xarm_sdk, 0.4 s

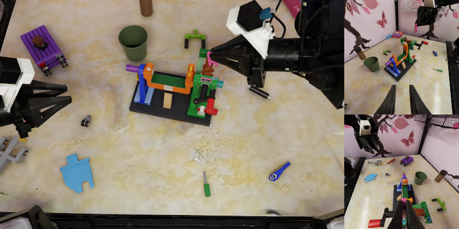R 320 -69 267, 25 90 -34, 97 -25 6, 8. L 250 231 233, 45 -85 -30, -88 -47 1, 24. Camera -2 12 712, 41 1 -91, 1 -100 -1
right.set_servo_cartesian([320.2, -68.7, 267.4, 170.5, -69.6, 84.5])
right.set_gripper_position(74)
left.set_servo_cartesian([249.9, 230.5, 232.9, 178.7, -72.8, -60.9])
left.set_gripper_position(218)

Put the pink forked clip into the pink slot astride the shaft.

right.set_servo_cartesian([319.2, -62.9, 229.3, 176.7, -74.8, 81.4])
right.set_gripper_position(0)
left.set_servo_cartesian([249.7, 230.4, 233.0, 178.7, -72.8, -60.9])
left.set_gripper_position(210)
